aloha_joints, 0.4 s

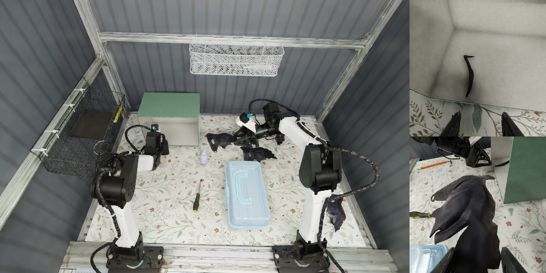R joints 8 122 102 -53 -59 -61, 433 -94 173, 2 87 -48, 99 -10 -14, 45. L joints -6 110 54 20 -8 -8, 492 273 61, 81 5 -58, 8 -100 2, 40. Camera -114 58 877, 62 -1 -78, -1 -100 1
[-0.112, 1.920, 0.941, 0.357, -0.142, -0.138, 0.45, 0.133, 2.126, 1.779, -0.917, -1.028, -1.072, 0.50]

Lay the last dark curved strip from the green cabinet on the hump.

[-0.100, 2.078, 1.136, 0.306, -0.225, -0.170, 0.30, 0.133, 2.126, 1.779, -0.917, -1.028, -1.072, 0.38]
